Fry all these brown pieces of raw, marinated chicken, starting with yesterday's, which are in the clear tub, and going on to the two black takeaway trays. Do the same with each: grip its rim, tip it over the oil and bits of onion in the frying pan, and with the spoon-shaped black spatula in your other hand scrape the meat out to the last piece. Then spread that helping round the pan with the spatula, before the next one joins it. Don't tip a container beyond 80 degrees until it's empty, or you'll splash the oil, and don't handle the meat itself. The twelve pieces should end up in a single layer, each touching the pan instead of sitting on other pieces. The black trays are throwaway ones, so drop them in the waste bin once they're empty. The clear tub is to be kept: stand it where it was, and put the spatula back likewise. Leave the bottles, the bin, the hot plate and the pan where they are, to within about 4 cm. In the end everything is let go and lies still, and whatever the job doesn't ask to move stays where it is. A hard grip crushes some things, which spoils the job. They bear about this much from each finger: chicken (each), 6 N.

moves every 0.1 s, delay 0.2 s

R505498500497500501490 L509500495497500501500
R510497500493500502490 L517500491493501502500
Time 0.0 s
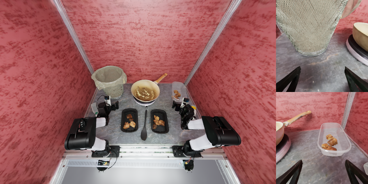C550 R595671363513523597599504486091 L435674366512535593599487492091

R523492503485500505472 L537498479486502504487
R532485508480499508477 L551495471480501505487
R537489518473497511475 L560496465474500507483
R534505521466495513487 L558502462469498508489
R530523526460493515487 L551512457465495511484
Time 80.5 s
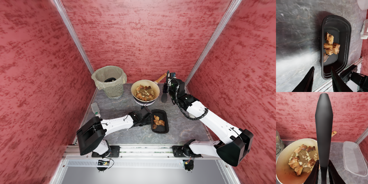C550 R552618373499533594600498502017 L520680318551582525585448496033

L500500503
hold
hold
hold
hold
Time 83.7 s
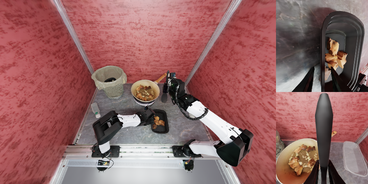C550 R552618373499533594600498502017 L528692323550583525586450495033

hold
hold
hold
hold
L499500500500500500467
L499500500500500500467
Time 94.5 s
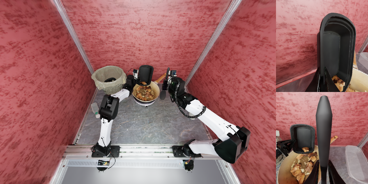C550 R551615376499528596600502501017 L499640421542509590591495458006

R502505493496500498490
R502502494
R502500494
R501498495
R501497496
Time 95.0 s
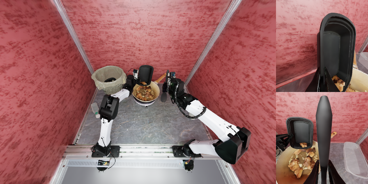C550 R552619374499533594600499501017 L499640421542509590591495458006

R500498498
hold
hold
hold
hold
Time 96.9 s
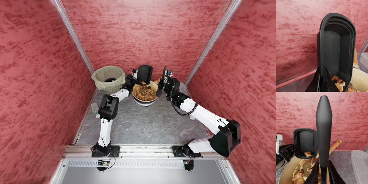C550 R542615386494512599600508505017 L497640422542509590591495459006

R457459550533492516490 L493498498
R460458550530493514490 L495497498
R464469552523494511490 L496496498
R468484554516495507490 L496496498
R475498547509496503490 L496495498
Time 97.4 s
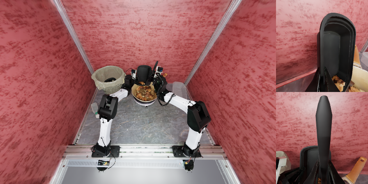C550 R524608410490478597596522515017 L495641422542509590591495458006

R482509539504496500490 L496495498
R488515529501497499490 L497495498
R493517526499497498490 L498495498
R495527515498498498490 L500496498
R496537505498498497490
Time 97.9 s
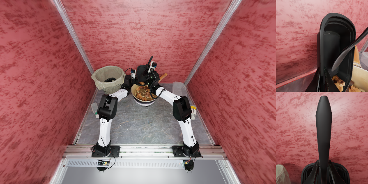C550 R516607422489470595595524519017 L494640422542509590591495458006

R496542498498498497490
R495545495498498498490 L500503500
R496536494 L501502500
R496526492 L502501500
R498515486498498499490 L502501500
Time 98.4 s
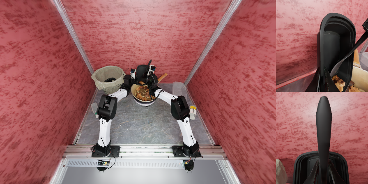C550 R516619422488474596596522518017 L493640422542509590591495458006

R500510481493497498490 L502501500
R501505475488496496490
R502499471486496496490 L500494501
R512489471485495496490 L500494502
R523482473485495497490 L499496502
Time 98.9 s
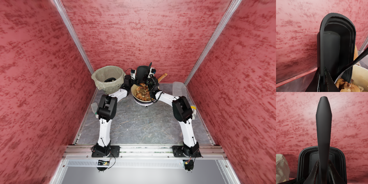C550 R517619415486478597596522519017 L494641421543510590590496457006

R537482469483498495490
R546485463482499493490 L499502501
R552504453478503490490 L499503501
R550520445475505487490 L500504501
R545534443473506485490 L499504501
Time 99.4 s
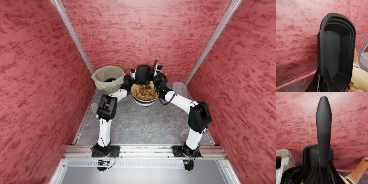C550 R531607400486495599597519515017 L494639421543507590590496457006

R544540444472507484490 L500506500
R540540452475507484490 L500507500
R536539458477507485490 L500507500
R528535470481505488490 L500506500
R521533479485504490490 L500505500
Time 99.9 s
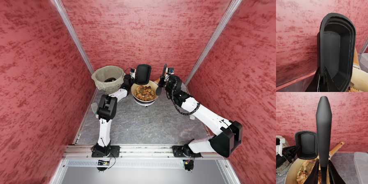C550 R546610379493520598600507505017 L494638422543507590590496458006

R513528488489503493490 L501504500
R509524494492502495490 L500502500
R507518497494501497490
R506514498496501498490
R505513498496501498490
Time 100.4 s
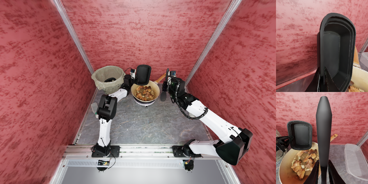C550 R550615374498530595600501502017 L494639422543508590590495458006

R505512498497501498490
R504510499497501498490
R504506499
R503501500
R502499500
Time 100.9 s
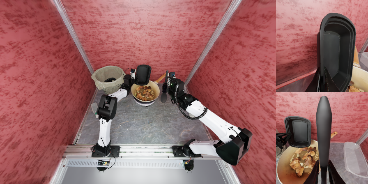C550 R551618373499533594600499502017 L494639422543508590590495458006

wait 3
L496491499499500499495
L492482498498499497495
R493497508503496501490 L483457496496498494495
R487494515505493501490 L473431495496496490495
R470488532510484503490 L465408494496495487495
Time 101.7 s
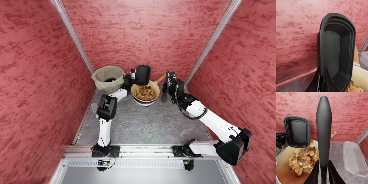C550 R551618373499533594600498501017 L493640421542512590591493458006

R453484548515477504490 L461401491496494486495
R442484559517470505490 L458417489493495487495
R438479560519466506490 L456441488489496489495
R443481555519463507490 L449469489487497492495
R448486549519461508490 L441486490486497494495
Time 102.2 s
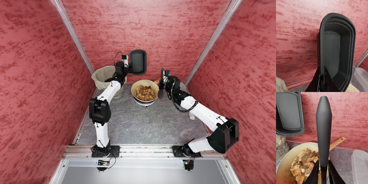C550 R541621389480526594598499521017 L478599420535503593592478466006

R455502542515460507490 L432498488488497496495
R460516536511459506490 L426498486492497497495
R466522524509465504490 L424495483496498498495
R471522514508471503490 L425496481497499499495
R476519502508479503490 L431504483498500500495
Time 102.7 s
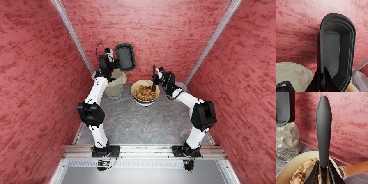C550 R530630409444516582583504556017 L447593416526510596593470478006

R480516499509485503490 L436512485497501500495
R474507491508491503490 L448531488497502500495
R467507484506495502490 L456541491498503500495
R459507479503497501490 L468556492500504501495
R453503475503498501490 L475560495503505502495
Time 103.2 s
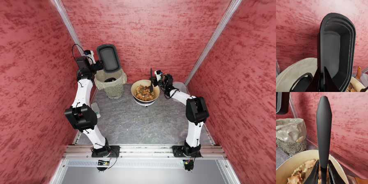C550 R525638408434511574575502566017 L418599411520514597593466485006

R458496481504500502490 L488536496506505503495
R466498487502502502490 L497508498508505504495
R474500504501504502490 L503486500510504505529
R477501517501505502490 L504487500508504504529
R473501527501505502490 L503493499505503503527
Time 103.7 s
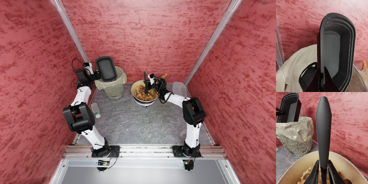C550 R510639401433510574574500567017 L411616409522515596592465484013

R466504532499504502490 L503497498503502503507
R463508528498502501490 L494497471502501502500
R463511525497502501490 L486496443
R484513519496504501490 L485493425500502502494
R505513517496507501490 L488482423501504504494
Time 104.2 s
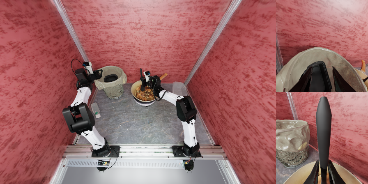C550 R501637412438506578578498562017 L410617402524514596592466481040

R523513513496510501490 L512489437499511508495
R533510513497511501490 L531508449493516509500
R541509508498511501490 L552530466486522512500
R544503501499509502490 L566542476481525514500
R544503495498507502490 L577546481479527517500
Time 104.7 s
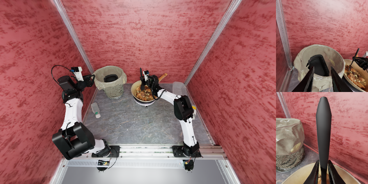C550 R507639417447508584584498553017 L412605376531511595594481471033

R542503493499506501490 L581542481479528519500
R530503491499501501490 L578536479481528521500
R517503488499495501490 L574536478481527522500
R492502485499487501490 L562539481481522520500
R472502481499480501490 L551545484479518518500
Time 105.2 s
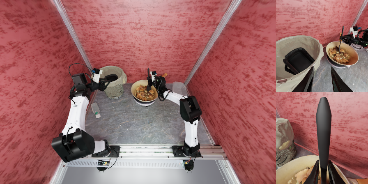C550 R523639415454509589589499546017 L445611370558534575579499439033

R457502479499477501490 L532544488480511514500
R450502477499475501490 L520537490483507511500
R455483480499480501490 L508529492486503507500
R460465482499483501490 L502523495489501505500
R483446480500496501490 L500519497490500503500
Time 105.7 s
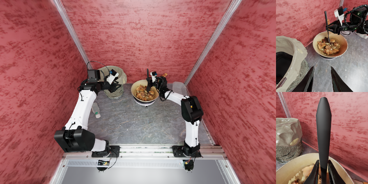C550 R516639410439509579579500561017 L460618367563551559567504425033

R504433474501508501490 L500518498490500502500
R526433463500520500490 L501517498490499501500
R539437456500527500490 L501517499491499501500
R550462453495531499490 L501516498492499500500
R557487456490533499490 L501510498494500500500
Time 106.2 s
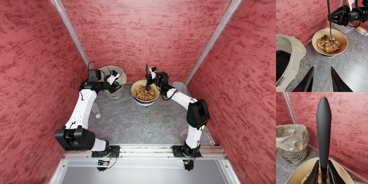C550 R518617400447508584584499553017 L460620367562555557566503425033

R563513457484533498490 L500505498496500500500
R565526456481532497490 L500502499
R559529459481527497490
R551525462483524498490
R535521472487517499490
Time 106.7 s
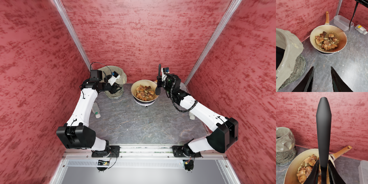C550 R544613380486523596599499515017 L460623366561558553567498425033

R524520481490512500490
R511517490493507500490
R503514495495504500490
R499508498497502501490
R497506499
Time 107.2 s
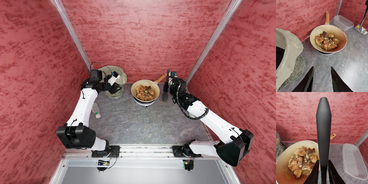C550 R553617374500531595600497501017 L460623366561558554567498425033

R496504499
R495504499
R495503499
R496503500
R498502501
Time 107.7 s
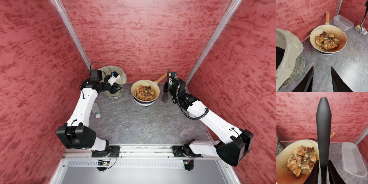C550 R553617373500532595600498501017 L460623366561558554567498425033

R499502501
R499502501
R499502501
R500502501
R500502501
R500502501
R499502501
R499502501
R500502501
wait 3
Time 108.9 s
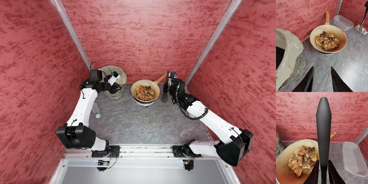C550 R552618373500532595600499501017 L460623366561558554567498425033

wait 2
R496506492496500500490
R492512484493500501490
R483526465484502501490
R478536449477504502490
R477543437472506503490
R480542433470509503490
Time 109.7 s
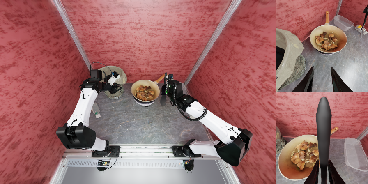C550 R545626366498545589600498503017 L460623366561558554567499425033

R483541437470511504490
R483545441468512503490
R483555446466512501490
R481559447464511501490
R477560450464511502490
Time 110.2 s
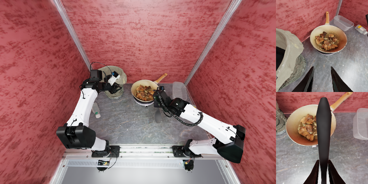C550 R533645343501575566600501498017 L460623366561558554567499425033

R474559453463510503490
R470560458463510504490
R468560460463509504490
R472557469467507504490
R476552477472506504490
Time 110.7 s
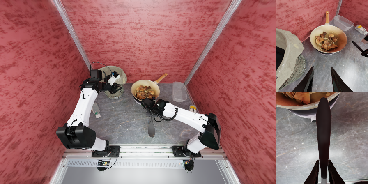C550 R522672328505596528599498488017 L460623366561558554567499425033

R485544491481504503490
R490537504488503503490
R496530510494503503490
R500527511496502502490
R501524504496500501490
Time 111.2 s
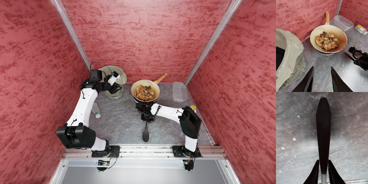C550 R515692326504600506599497484017 L460623366561558554567499425033

R504525497496499499490
R507519493495499498490
R508511492495499497490
R507505493495499497520
R508503493495499497520
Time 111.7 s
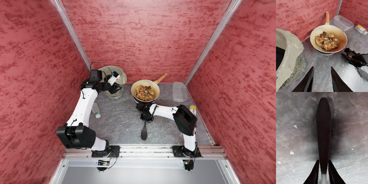C550 R514699329501600508599501483017 L460623366561558554567499425033

R508503492495499497517
R508503492495499497500
R509503492495500496500
R508503494496500497500
R506491495497500497500
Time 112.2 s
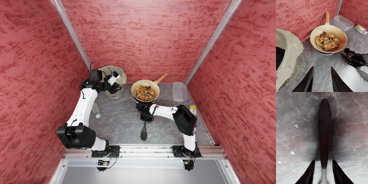C550 R513699328500600506599501484035 L460623366561558554567499425033

R503479497
R505457496
R504437496
R520425493502500502500
R536421490503500503500
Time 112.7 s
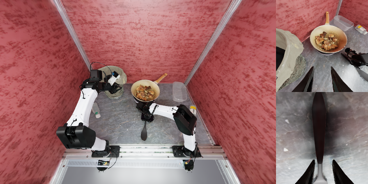C550 R516694326505600501599495484035 L460623366561558554566499425033

R550431487502500502508
R556445485501500500508
R546466484499499498507
R534478486498498498500
R518488491
